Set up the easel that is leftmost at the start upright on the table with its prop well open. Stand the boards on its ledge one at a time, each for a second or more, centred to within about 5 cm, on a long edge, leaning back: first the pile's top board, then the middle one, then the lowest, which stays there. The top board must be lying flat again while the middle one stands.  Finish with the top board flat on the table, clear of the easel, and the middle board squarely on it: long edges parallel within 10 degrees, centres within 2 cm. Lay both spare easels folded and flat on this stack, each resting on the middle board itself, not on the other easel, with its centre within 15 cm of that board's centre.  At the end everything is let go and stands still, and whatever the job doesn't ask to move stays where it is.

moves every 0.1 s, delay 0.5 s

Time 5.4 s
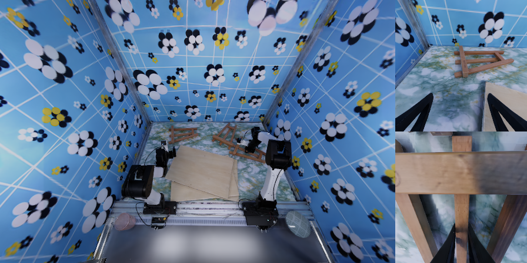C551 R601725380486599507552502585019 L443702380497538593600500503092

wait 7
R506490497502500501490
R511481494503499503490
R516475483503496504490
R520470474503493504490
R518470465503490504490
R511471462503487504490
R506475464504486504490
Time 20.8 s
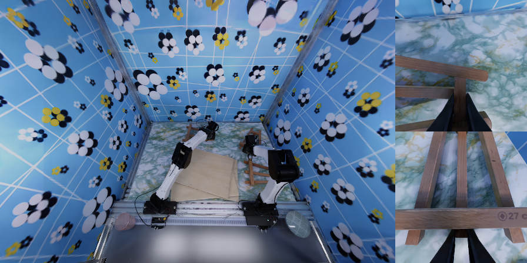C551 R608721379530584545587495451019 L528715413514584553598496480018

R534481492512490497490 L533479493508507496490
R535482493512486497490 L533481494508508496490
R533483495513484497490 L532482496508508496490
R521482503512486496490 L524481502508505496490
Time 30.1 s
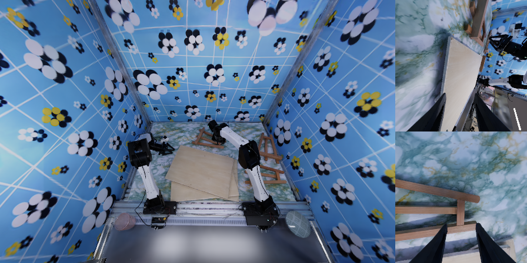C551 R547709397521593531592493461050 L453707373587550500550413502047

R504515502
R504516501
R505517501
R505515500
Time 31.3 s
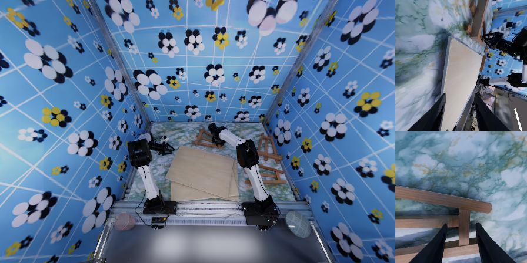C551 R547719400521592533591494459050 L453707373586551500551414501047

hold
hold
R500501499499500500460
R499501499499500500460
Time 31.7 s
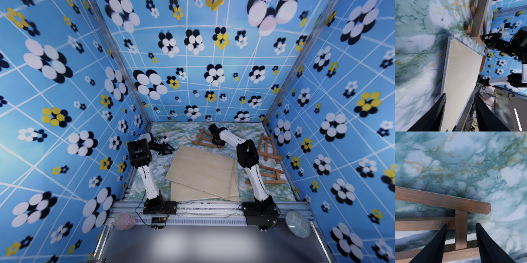C551 R549720399521593531591493459050 L453707373586551500551414502047

R499500499499500500468
R500500499499500499482
R500500499500500500483
R499500500500500500483
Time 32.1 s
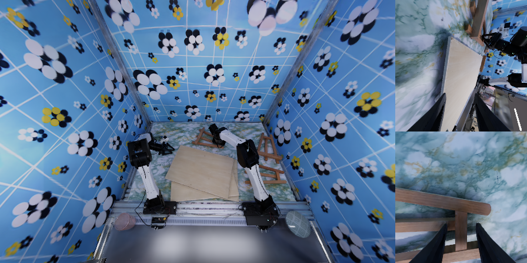C551 R549721399521592532591493458041 L453707373586551500551414502047

hold
hold
hold
hold
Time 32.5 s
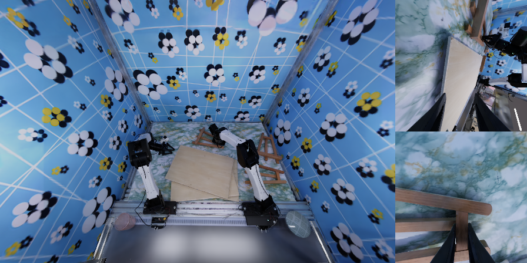C551 R549721400521593532591494458019 L453707373586551500551414501047

R503485507501495499490
R506470513503490498490
R513456523506482495490
R519445532509475493490
R523436538512471491490
R525427541516468490490
R524420543518467489490
R523414544521466489490
R522412545522466490490
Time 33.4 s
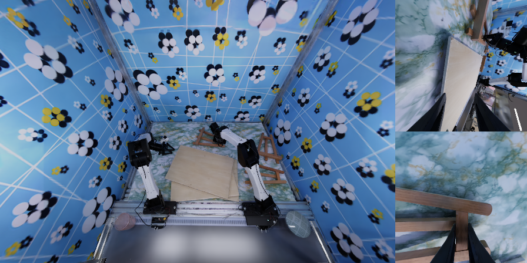C551 R551718402521592532594490466019 L453707373586551500551414501047

R522411546523465491490
R521411545523465492490
R519410545524464492490
R517409542525464493490
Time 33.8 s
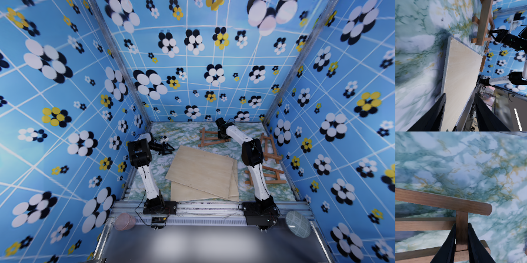C551 R561711410521590539598481493019 L453707373586551500551414501047

R515407540526463493490
R513407536527463493490
R511406533528463492490
R508409529529463492490
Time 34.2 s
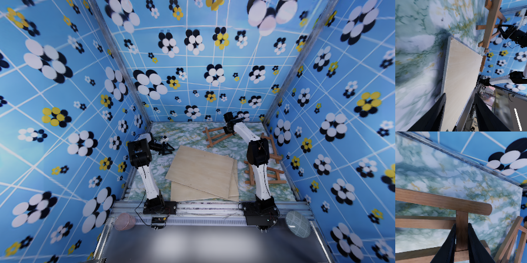C551 R571700420517585551593469520019 L453707373586551500551414501047

R505411525529463491490
R502415521529463490490
R500418518529463489490
R497424515529463489490
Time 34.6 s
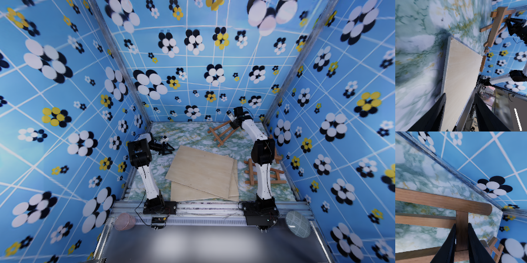C551 R581691429506579561580460544019 L453707373586551500551414501047

R495431513529464489490
R492440510528464489490
R489446508527464488490
R488451506528463488490
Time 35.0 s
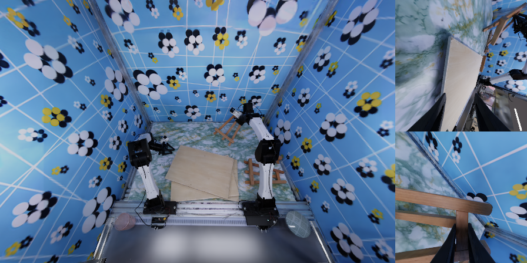C551 R587681436492571570561448560019 L453707373586551500551414501047

R487456505528464489490
R488463503526466490490
R490465502526469491490
R490467500524474493490
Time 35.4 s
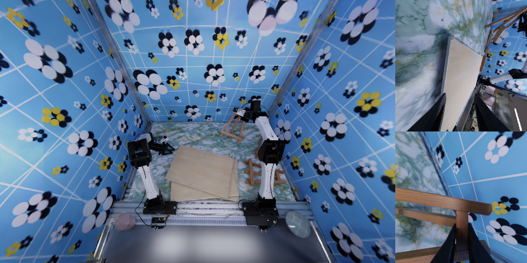C551 R590673438477562575536434566019 L453707373586551500551414501047

R491469498521479494490
R491470499518484496490
R491473499514488498490
R492475499512491500490
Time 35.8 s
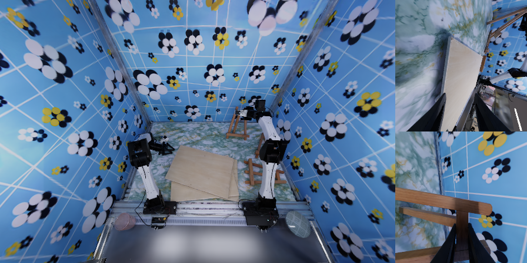C551 R589670440460554574510422562019 L453707373586551500551414501047

R494475500511493501490
R495475500510494501490
R495476500510495501490
R496478500508496501490
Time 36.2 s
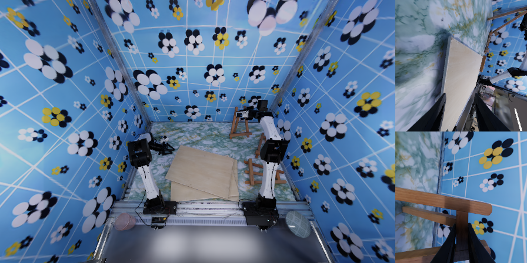C551 R589668440452549573496416554019 L453707373586551500551414501047

R497481499507497501490
R498483498505499500490
R499485498504500500490
R500486497
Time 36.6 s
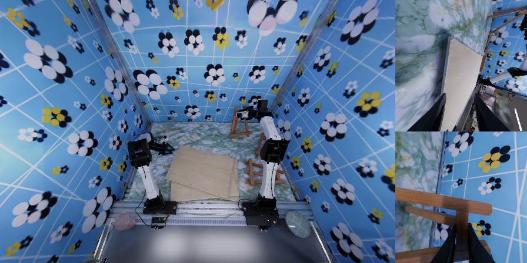C551 R588667440449547572494414551019 L453707373586551500551414501047

R500485497
R500486497
R500489498
R500495499
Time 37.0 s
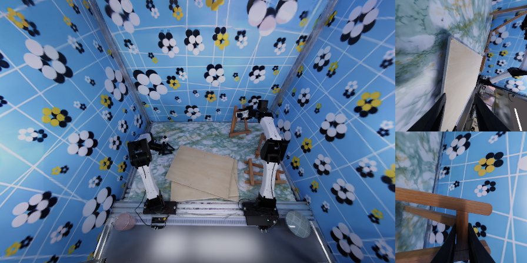C551 R587666441447543573493412547019 L453707373586551500551414501047

hold
R500505501
R501506501
R501506501
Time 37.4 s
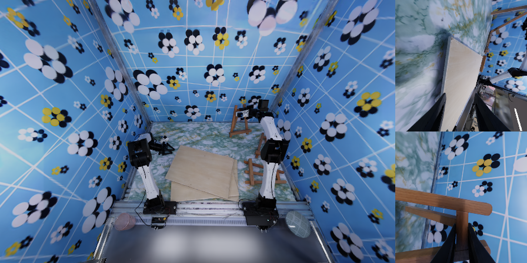C551 R587663440447541574493411545019 L453707373586551500551414501047

R500505501
R500505501
R501505501
R501505501
R500505501
R500504501
R500517501498501499490
R500530502497502498490
R500530499497502498490
R501515496
R504509485498502498490
R506509476496502498490
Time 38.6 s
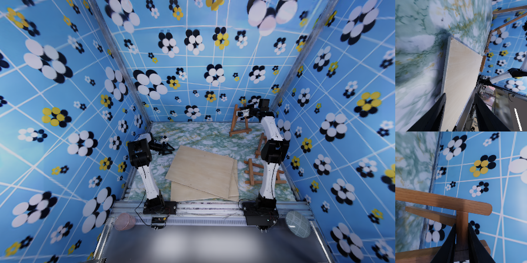C551 R587661440447541574493410544019 L453707373586551500551414501047

R506511466494501498490
R508512461494501498490
R509515459495500498490
R509517462496500498490
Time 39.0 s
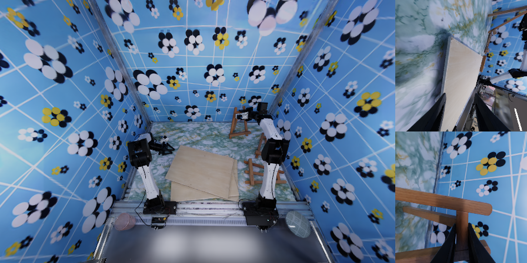C551 R587668439447542574493411545019 L453707373586551500551414501047

R507516473497499499490
R506515478
R505514481
R504513480
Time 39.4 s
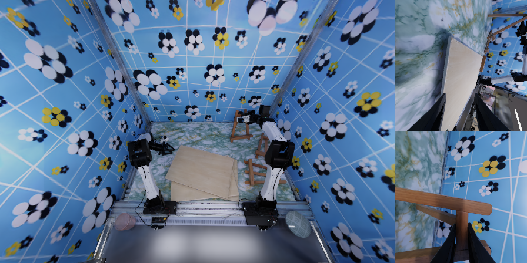C551 R588669429449544574493412547019 L453707373586551500551414501047

R503508486
R502508487500499499490
R502509488
R502509486501499500490
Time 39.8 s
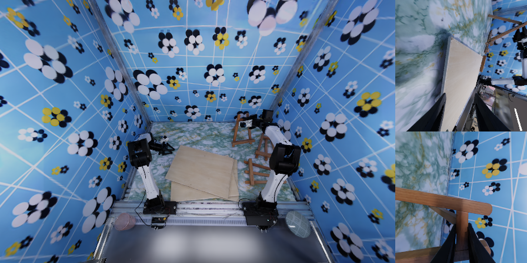C551 R590671420449545573493413549019 L453707373586551500551414501047

R503509487
R503509487501500501490
R503510488
R502509490
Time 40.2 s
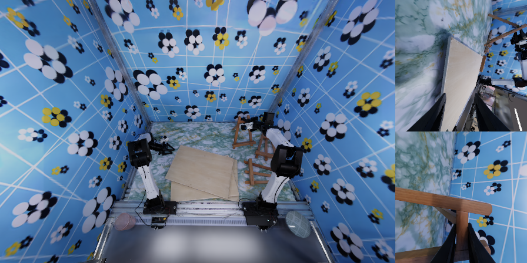C551 R591672416449544574492412547019 L453707373586551500551414501047

R502507493
R502507495
R501507495
R501507495
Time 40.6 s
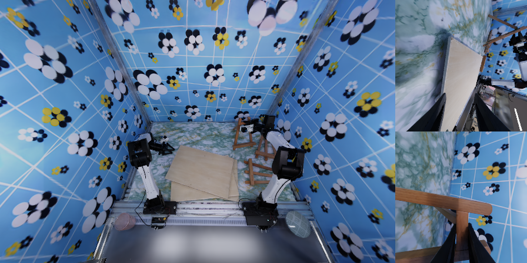C551 R591673413449542576492410544019 L453707373586551500551414501047

R501507495
R502507495497500501490
R501506496
R500506497
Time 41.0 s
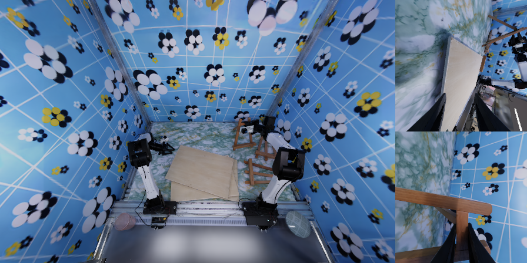C551 R592674412449540576492410543019 L453707373586551500551414501047

R499506498
R499506498
R499506498
R499506498
R499505498
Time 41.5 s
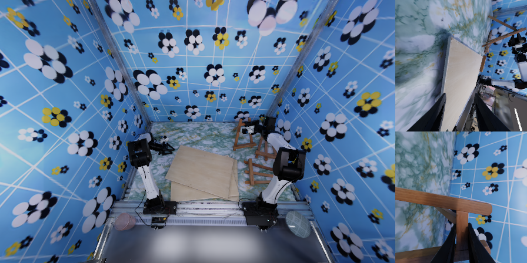C551 R592674412449540576493410543019 L453707373586551500551414501047

R499504499
R499504499
R499504499
R499504499
R499504499
R499504499
R499504499
R500504499
R500504499
R499504499
R499504499
R500504499
R501487503507499498531 L501500500501499500512
R501469507514498496531 L501499500501499500512
R502468507515498496525 L501499500501499500507
R503460510518498495500
R508456503518498495500
R513453496518498495500
R520449486518498495500
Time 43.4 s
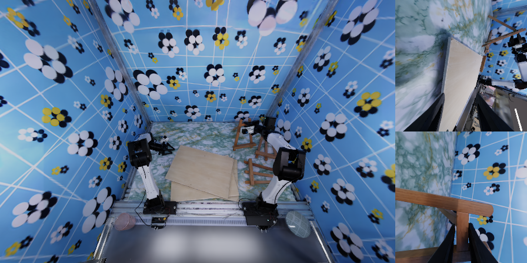C551 R592676411449542575493411545035 L453707373586551500551414501055

R523449479517498495500
R515459470509500495512
R506470463502503495512
R489488455491506496507
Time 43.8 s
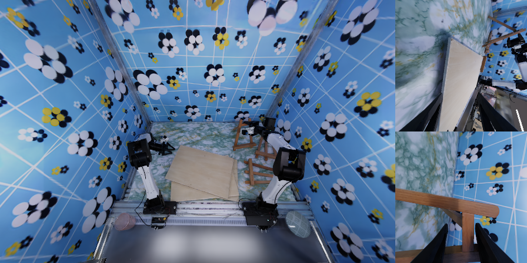C551 R592676410449543574493412546048 L453707373586551501551414501059

R482503451484510496500
R476516451478512495500
R472524452474513495500
R473529454473514496500
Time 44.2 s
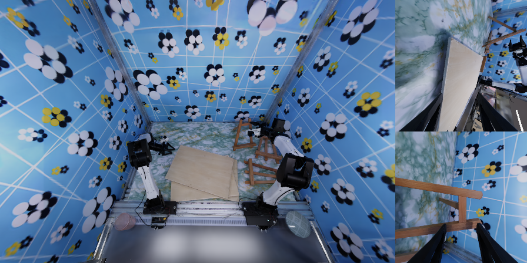C551 R599669400451543576494411546056 L453707373586551501551414501059

R474532456473516496500
R473538454472517497500
R472540454471518498500
R472542454472520497500
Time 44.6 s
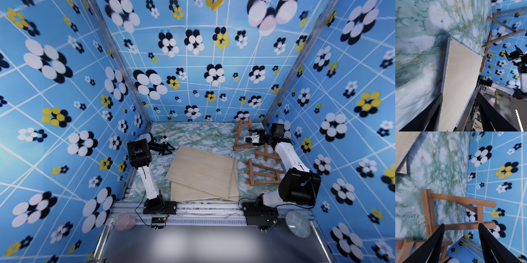C551 R591674381456561566497425566060 L453707373586551501551414501059

R472542455473522497500
R477537458477522495500
R483533463481521493500
R490525475487518493500
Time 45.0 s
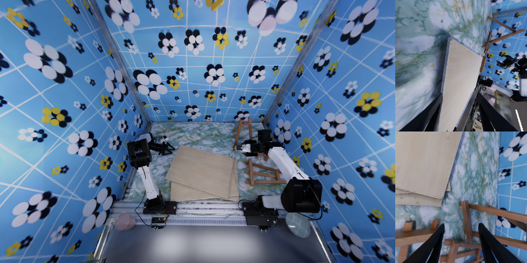C551 R578688361463583542503456590060 L453707373586551501551414501059

R494521485492515494500
R497511501499511496500
R496504512503506498500
R495499519507503500500
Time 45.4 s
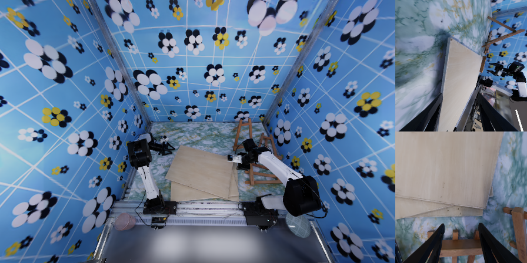C551 R569705340473595512516492598060 L453707373586551501551414501059

R493497521508501501500
R492496521509499502500
R492496521509499502500
R492496521509499502500
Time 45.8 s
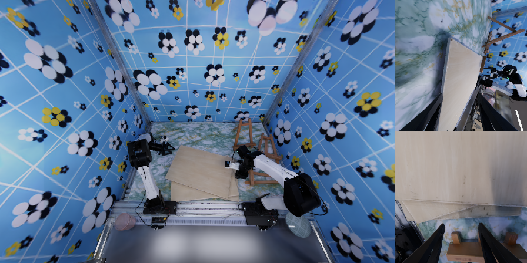C551 R568712329481598498530507595060 L453707373586551501551414501059

R493496519508499502500
R494495516507499502500
R496496512505499502500
R498497506503499501500
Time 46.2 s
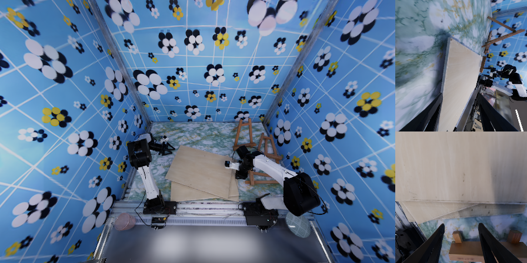C551 R568712329482598498532508594060 L453707373586551501551414501059

R499499502
hold
hold
hold
